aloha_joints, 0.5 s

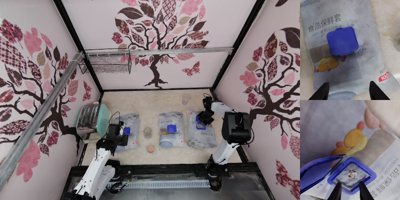R joints -5 104 69 -55 0 49, 318 -331 56, 0 0 -100, -81 -59 0, 27. L joints -9 44 29 -46 0 0, 197 271 104, 49 -8 -87, -16 -99 0, 60. Camera -139 61 914, 64 1 -77, -2 -100 -3
[-0.163, 0.766, 0.510, -0.803, 0.001, -0.008, 0.65, -0.082, 1.822, 1.200, -0.955, 0.003, 0.852, 0.29]

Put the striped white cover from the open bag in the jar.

[-0.163, 0.766, 0.510, -0.803, 0.001, -0.008, 0.65, -0.082, 1.853, 1.115, -0.850, -0.005, 0.860, 0.29]
